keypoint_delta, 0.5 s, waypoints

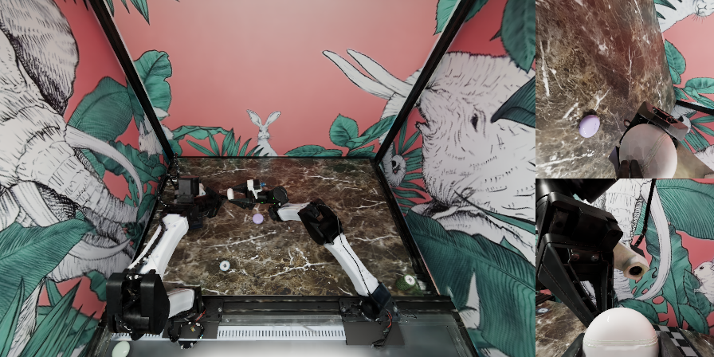R -140 711 498, -94 -31 -15, -11 -15 98, 49. L -165 701 474, 48 62 62, 40 -78 47, 0. Camera 887, 0 77 63, 100 0 0

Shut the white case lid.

R517509474490506527497525508 L479482497500494506500494507
